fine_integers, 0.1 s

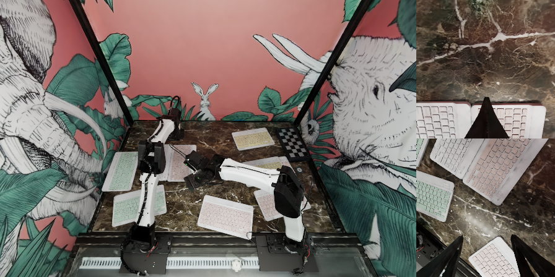R 236 110 112, 21 34 -92, 57 -81 -17, 79. L 556 239 36, 29 1 -96, 1 -100 -1, 0. Camera -132 60 869, 64 -1 -77, 0 -100 1
23585,11036,11197,-27205,-8135,-4359,7911,55615,23911,3579,-31001,-80,-4652,0

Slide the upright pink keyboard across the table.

23584,11036,11198,-27217,-8148,-4370,8004,55716,24055,2534,-31015,49,-4809,0
